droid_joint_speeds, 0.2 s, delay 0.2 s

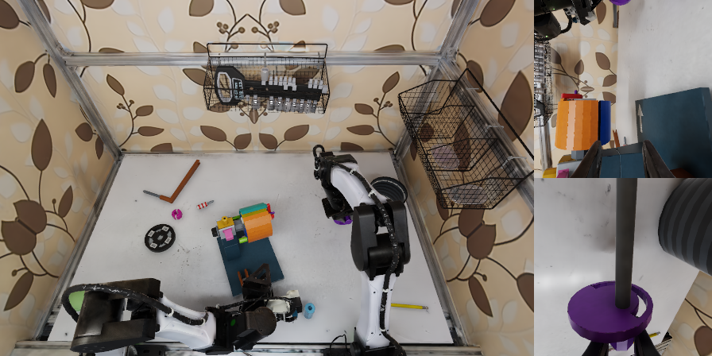R joints 9 119 97 -73 22 2, 380 -302 95, -2 -38 -92, 15 -92 37, 20. L joints -82 107 41 36 -63 56, 199 -55 105, 94 -26 -24, -26 -4 -97, 34. Camera -112 -78 901, 63 3 -78, 2 -100 -2

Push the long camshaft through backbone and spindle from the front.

[-0.02, -0.11, -0.07, 0.16, -0.01, -0.37, 1.00, 0.00, 0.00, 0.00, 0.00, 0.00, 0.00, 0.63]
